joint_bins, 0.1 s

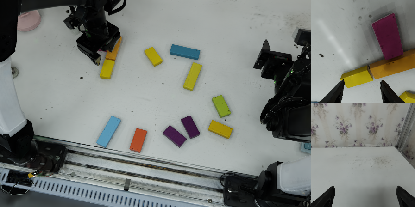R joints -2 89 13 64 3 0, 363 -306 130, 98 -3 -18, -3 -100 0, 91. L joints -23 111 75 -57 1 -86, 312 176 49, -4 1 -100, 90 -44 -3, 54. Camera -131 -61 720, 43 8 -90, 18 -98 0

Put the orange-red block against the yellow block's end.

128 128 128 128 128 128 255 121 123 123 128 128 131 152
